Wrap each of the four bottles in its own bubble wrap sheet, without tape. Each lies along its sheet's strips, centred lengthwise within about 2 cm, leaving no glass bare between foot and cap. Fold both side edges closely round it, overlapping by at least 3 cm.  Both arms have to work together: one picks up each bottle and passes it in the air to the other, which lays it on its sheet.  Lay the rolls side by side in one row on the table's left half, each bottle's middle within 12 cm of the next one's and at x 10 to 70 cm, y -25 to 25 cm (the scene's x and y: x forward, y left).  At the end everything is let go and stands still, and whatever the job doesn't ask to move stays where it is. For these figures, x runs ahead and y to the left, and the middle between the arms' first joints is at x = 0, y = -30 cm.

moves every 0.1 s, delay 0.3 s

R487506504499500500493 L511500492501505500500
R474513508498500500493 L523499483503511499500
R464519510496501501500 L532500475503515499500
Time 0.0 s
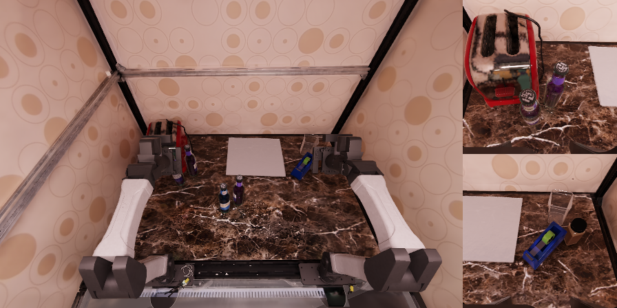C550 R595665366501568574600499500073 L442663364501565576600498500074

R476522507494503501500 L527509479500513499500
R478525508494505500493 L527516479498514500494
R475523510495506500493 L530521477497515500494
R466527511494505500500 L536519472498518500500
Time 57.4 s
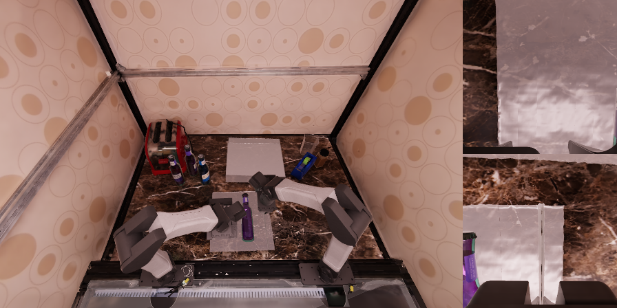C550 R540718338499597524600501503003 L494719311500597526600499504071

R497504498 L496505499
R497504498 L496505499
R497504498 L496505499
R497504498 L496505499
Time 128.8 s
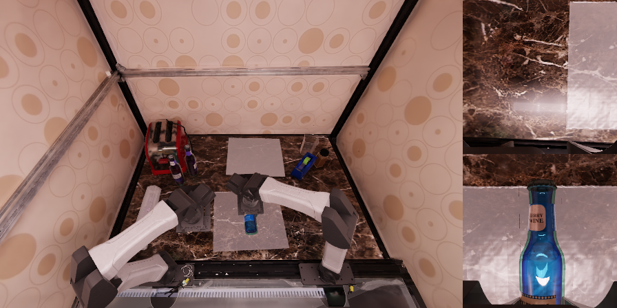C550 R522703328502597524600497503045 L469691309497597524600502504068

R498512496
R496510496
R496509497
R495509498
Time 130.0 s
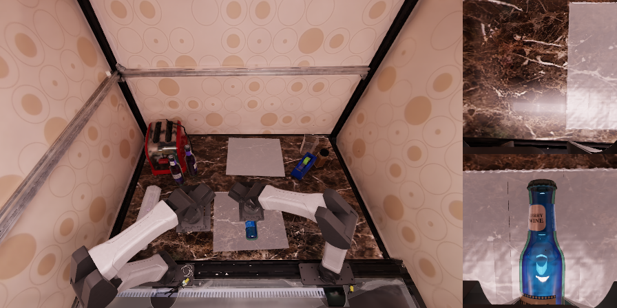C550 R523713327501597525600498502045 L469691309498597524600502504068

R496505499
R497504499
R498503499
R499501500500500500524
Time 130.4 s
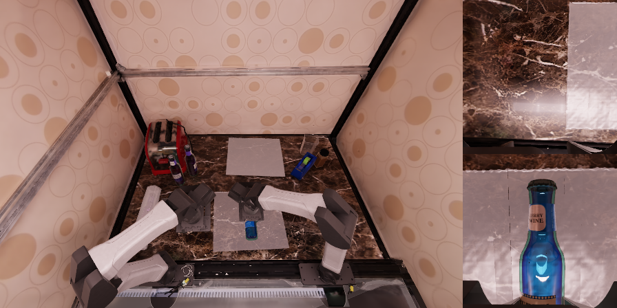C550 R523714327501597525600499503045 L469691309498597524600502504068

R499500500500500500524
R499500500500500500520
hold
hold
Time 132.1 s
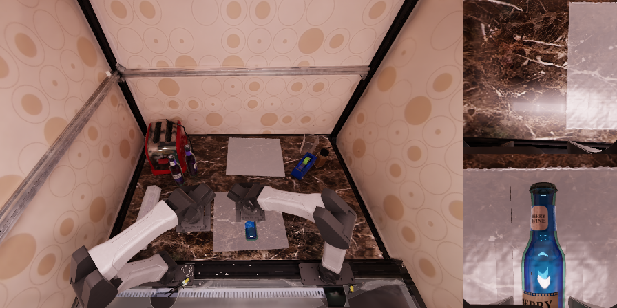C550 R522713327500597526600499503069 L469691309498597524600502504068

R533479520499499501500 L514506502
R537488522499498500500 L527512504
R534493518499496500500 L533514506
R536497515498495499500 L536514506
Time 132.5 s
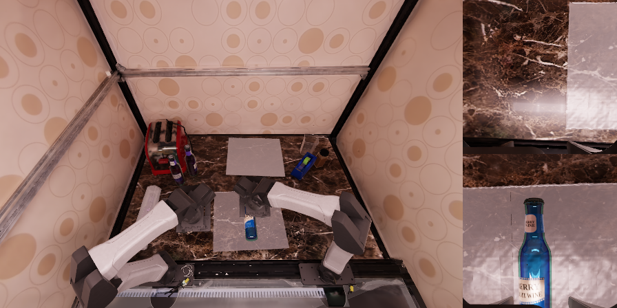C550 R527704329497596528600502501069 L470691309497597524600502504068

R539501512497495498500 L538514507502498499500
R538503510497496497500 L536514507503498499500
R531510506497495498500 L534517507503498500500
R524517502498495499500 L534519508503498500500
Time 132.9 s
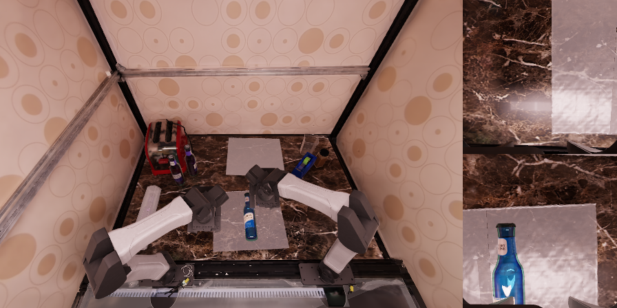C550 R537702338499596527600501500069 L480696310498598522600502502068

R517517499498496500500 L528516507502498500500
R513523495498496500500 L517522504502498499500
R509527495498497501500 L511526503503498498500
R509525492497497500500 L504526499
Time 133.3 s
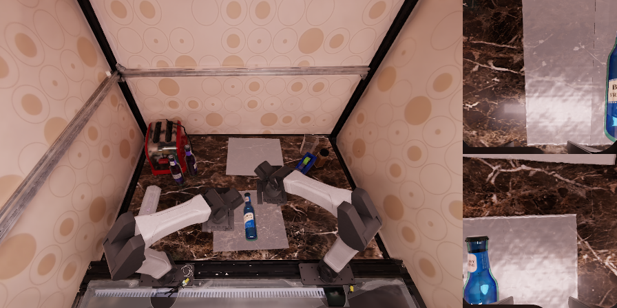C550 R545706342502597526600498501069 L491702312498597522600502502068

R509522492496498499500 L493531492499500505500
R508519493496498499500 L492530492499500504500
R508519493496499499500 L493528493499500503500
R508516492496499499500 L492523492499500504500
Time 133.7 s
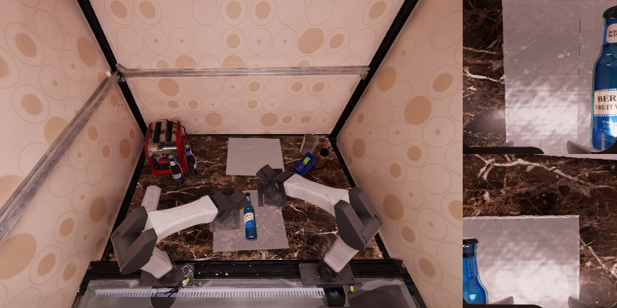C550 R546711342500596528600499502069 L497707315503597525600496504068

R508517493496499499500 L492520493499500504500
R508517493496499499500 L493519493499500503500
R508518493496499499500 L492519493499500503500
R509515492496499499500 L492516492499500504500
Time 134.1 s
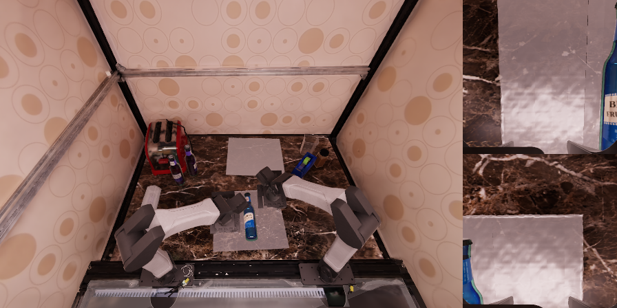C550 R546714342500596527600499503069 L497713315502597525600496504068

R508511492496499499500 L492516492499500504500
R508509493497499499500 L492517493499500503500
R508509493497499499500 L492518493499500503500
R508509493497499499500 L491516492499500504500
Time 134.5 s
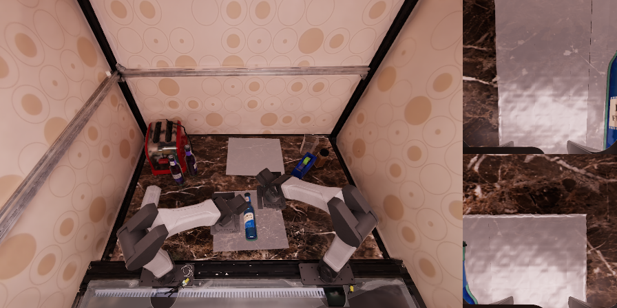C550 R546717342500596527600499503069 L497715315502597525600497504068

R508508493497499499500 L492513492499500504500
R506506495497499500500 L492511493499500503500
R504504496 L492510493
R504503496 L492510493
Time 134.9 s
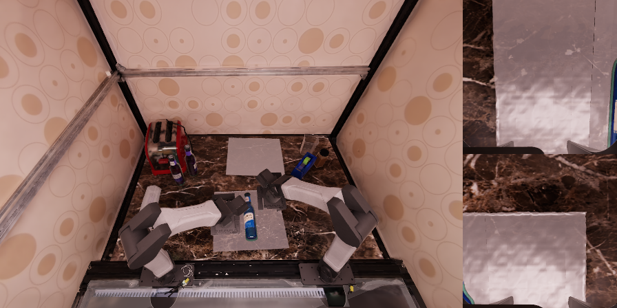C550 R547718342500596526600499503069 L497717315502597525600497504068

R504503496 L492510493500501503500
R504503496 L494508494
R504503496 L495506495
R504503496 L495505496
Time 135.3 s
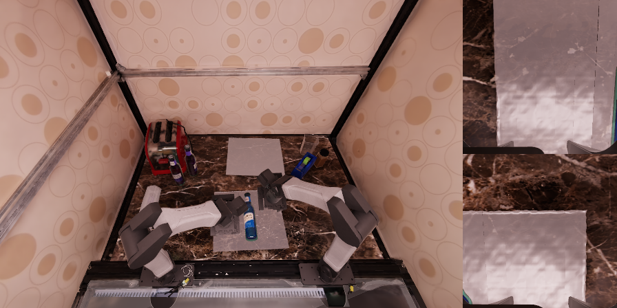C550 R547718341499597525600500503069 L497718315502597525600497504068

R504503496 L495505496
R504503496 L495505496
R504503496 L495505496
R504503496 L495505496
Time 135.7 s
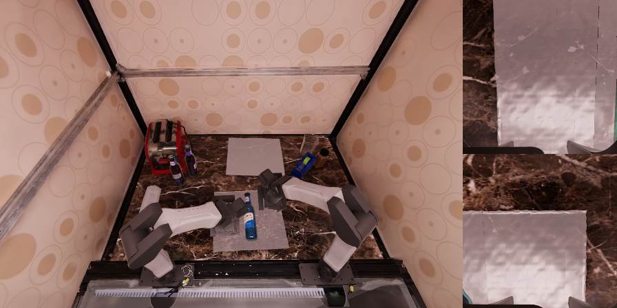C550 R547718341499597525600500503069 L497719314501597526600498503068

R504503496 L495505496
R504503496 L495505496
R504503497 L495505496
R504503496 L495505496
R498503496499500498492 L500505496498499501492
R494503496499500498492 L504505496499499501492
R492503497 L507505496499499501495
R491503497499500499488 L508505497498499501488
R489503497499500499487 L508505497497499500485
R489503497499501499479 L510505497497499499479
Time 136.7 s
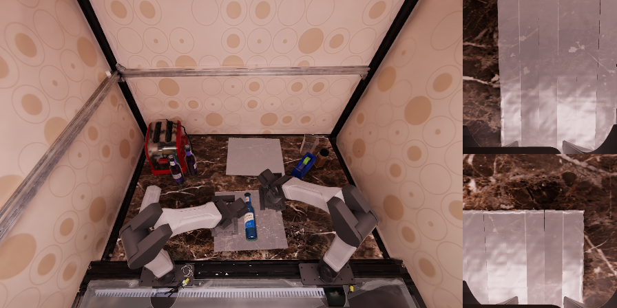C550 R547718341499597525600500503057 L497719314500596527600499504058

R489503498499501499491 L509505497497499500491
R488503498499501500478 L509505497497500500477
R490503499499502500490 L507505496497500501490
R488503499499502500478 L507505496498500500478
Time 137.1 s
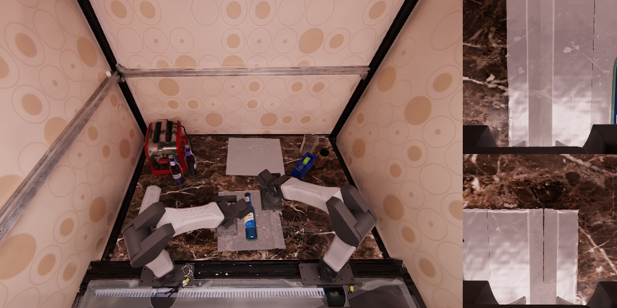C550 R546718341500597525600499505031 L498719315500596527600499504031

R491503500499502498490 L504505496498500502491
R494504500 L502506496497500502500
R494504501 L501506496497500502500
R494504501 L501506496497500502500
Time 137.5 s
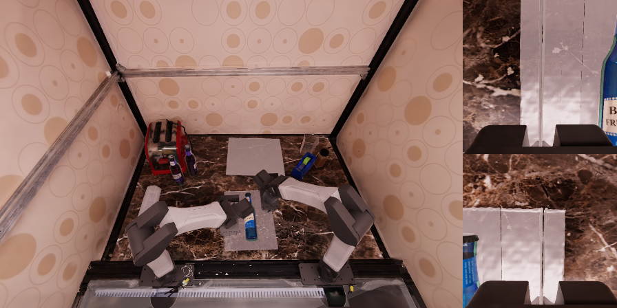C550 R543718340498597524600501505003 L501719315502596527600497504003

R494504501 L501506496497500502497
R494504500 L501506496497500501497
R494504501 L501506496
R494503501 L501506496
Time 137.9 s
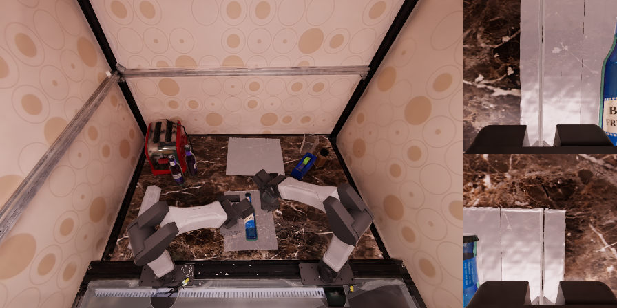C550 R543718340499597524600500505003 L501719315501596527600498504003

R494504500 L501506496
R494504501 L501506496
R494504501 L501506496
R494504500 L501506496
R494504500 L501506496
R494504501 L501506496
R494504501 L501506496
R494504501 L501506496
R494504500 L500499496498500496497
R494504500 L499492496498500490497
R496495501 L498486496498500484497
R497486501 L499480494498501481497
R495477502 L501477494498502478497
R492471504502502501497 L501478496499502477497
R485467507504502502497 L501481497499502477497
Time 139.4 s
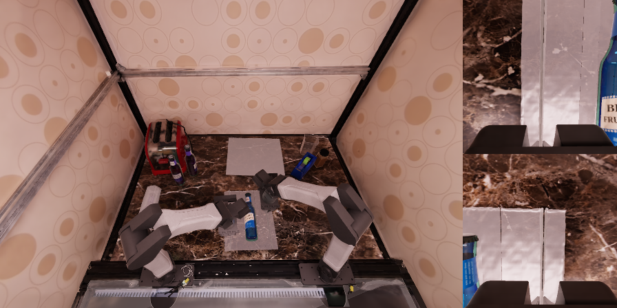C550 R543718340499597523600499505003 L502717315510595528599488505003

R481464508505501503497 L502481497499502477497
R475465508506501503498 L504482498499502478497
R470467507506501504498 L506482498499502478497
R467472507506501504498 L505486498499501484497
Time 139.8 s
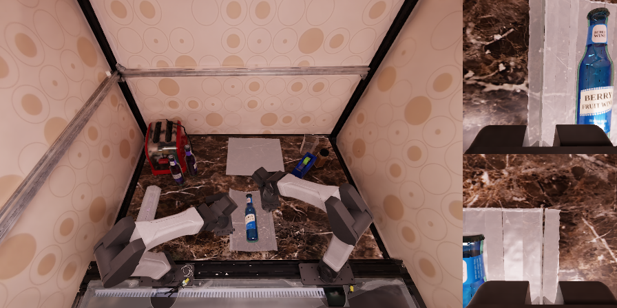C550 R544713339503598519600497504003 L503711314535589528593463504003

R464477506505501503498 L503490498499501491497
R465483505504501502498 L501492499500500495497
R465486505504502502498 L500494500500500496497
R468489505504502502498 L500494500500499497497
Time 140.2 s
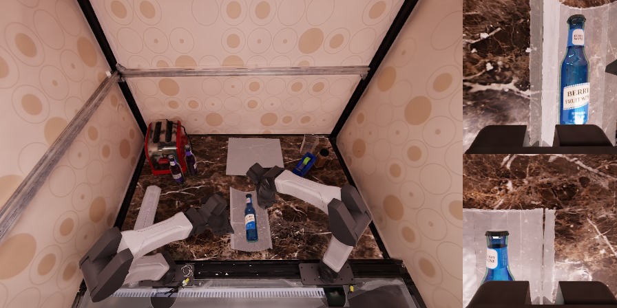C550 R538706339502598521600497505003 L505708313551581527584446503003

R470490506504503503498 L500494501
R472491506504503502498 L500495501
R473491506504502502498 L499497501
R478491506505502503498 L499498501
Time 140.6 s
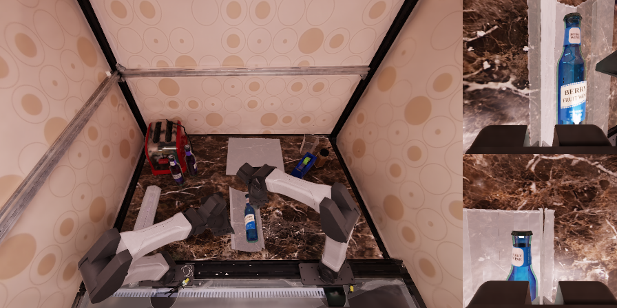C550 R530705338502598521600497506003 L505707313553580527583444503003

R483490505505502503498
R484489505504502503514
R482488505504502503509
R480488505504502503518
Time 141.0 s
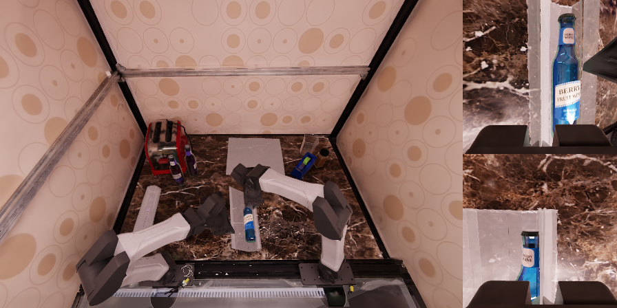C550 R526705338503598520600496505002 L505706313555579527582443503003

R481489505504503503505
R482489505504503503516
R482489505504503503509
R478489505504502503506
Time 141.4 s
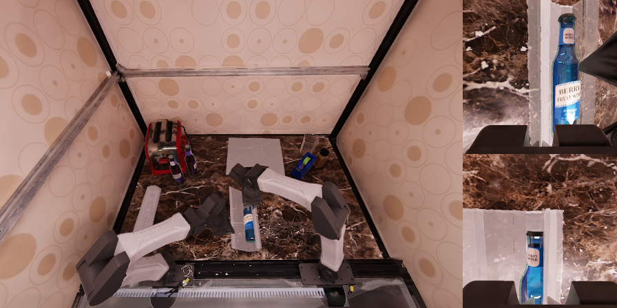C550 R524705338502598521600496506019 L505706313555579527582443504003

R473489505504502503500
R470490504504502503500 L496502501501500499497
R469490504504503503500 L493505500500500498497
R470490504505503503500 L490508500500501497497
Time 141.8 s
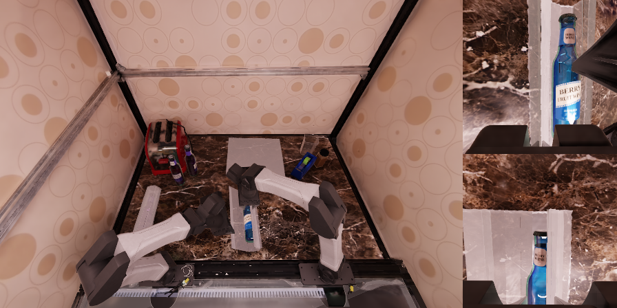C550 R521704338502598520600496506033 L505706313554580527582443504003

R471489504505504503500 L490509499501502497497
R472486505505504503500 L492509498501502496497
R472482505505504503500 L493510497500502496497
R475476506505503503500 L494511497500502497497
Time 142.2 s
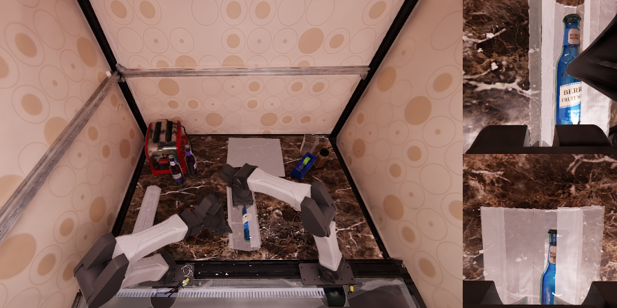C550 R514704338502598520600497507033 L502708314555579528581442505003

R479472505505503503500 L495511496500503497497
R483474506505503503500 L497509496500503497497
R487477506505503503490 L498506496
R491480505505503503490 L500503496
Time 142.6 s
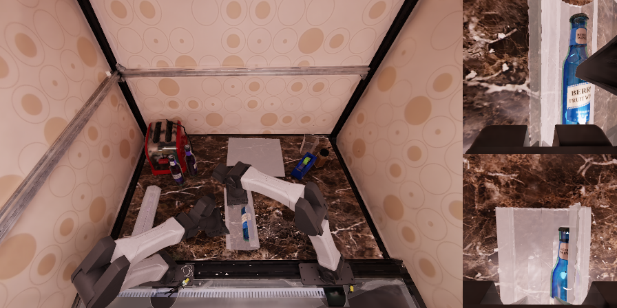C550 R509701338503598520600496506033 L500711314558576529579439505003

R493482504504503502500 L500502497
R494482504504503502500 L501502496
R493482506505503503500 L501502497
R493483506505503503500 L501502497
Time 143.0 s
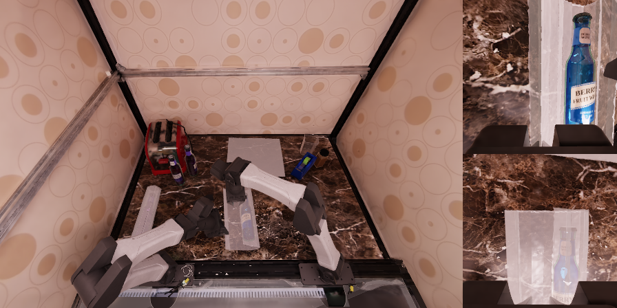C550 R508696338502598521600496506022 L499712314559576529578437505003

R494482505504503503500 L501501497
R494483506505503503500 L501501497
R493486506505503503500 L501501497
R493488506505503503500 L501501497
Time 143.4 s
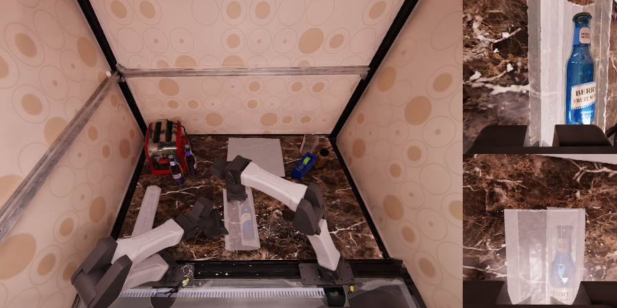C550 R508693338503598520600496506023 L499712314559575529578437504003

R494488506505503503500 L501501497
R493488506505503503500 L501500497
R493488506504503503500 L501501498
R495490504504502502500
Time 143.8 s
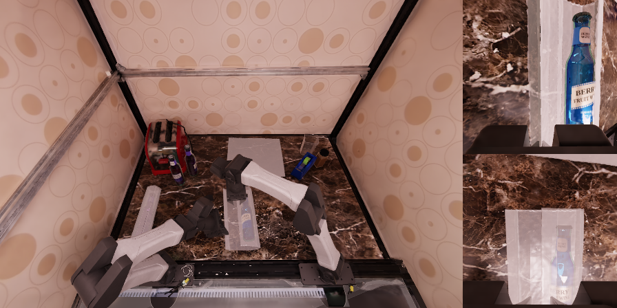C550 R508692338503598520600496506023 L499712314560575528577437504003

R497496502
hold
R498499499
R498499499
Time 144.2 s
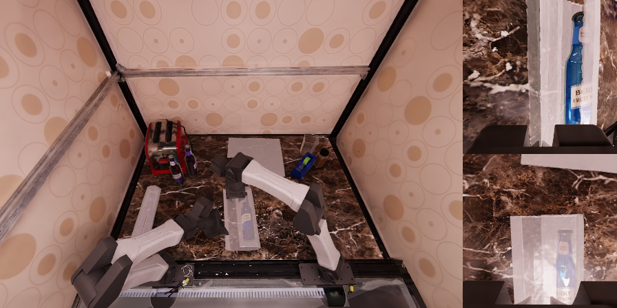C550 R507689340501597524600498504023 L499712313560575528577437504003

hold
hold
hold
hold
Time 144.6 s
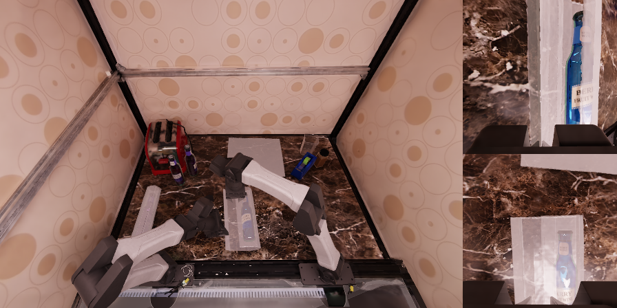C550 R507689340501597525600498503023 L499713313560575527577437504003

hold
hold
hold
hold
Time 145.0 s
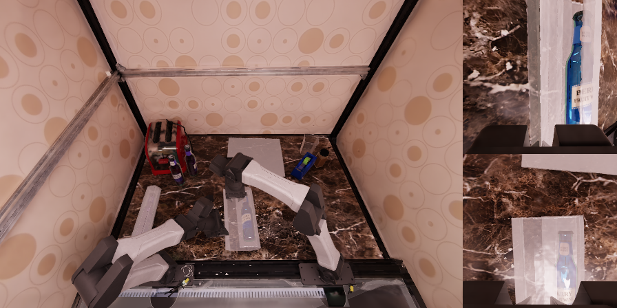C550 R507689340501597525600498503023 L499713313560575527577437504003

R515503500499500500485
R530505501499500500485
R535504499
R531500501500499502496
